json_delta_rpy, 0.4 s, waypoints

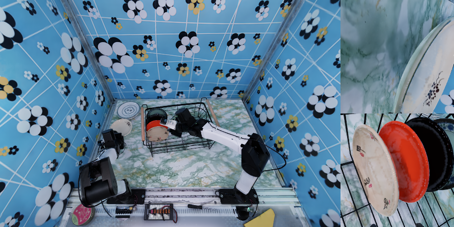R 338 66 173, 43 59 -68, 90 -27 33, 33. L 335 394 70, 76 10 -64, 64 9 76, 4. Camera -134 56 882, 64 1 -77, 0 -100 -1

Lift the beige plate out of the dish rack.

{"right": {"position": {"x": 5.0, "y": 15.0, "z": -10.0}, "rotation": {"roll": 0.6, "pitch": -0.2, "yaw": 0.2}}, "left": {"position": {"x": -2.0, "y": -2.0, "z": -16.0}, "rotation": {"roll": -0.3, "pitch": 0.0, "yaw": -0.2}, "grip": 0.00}}
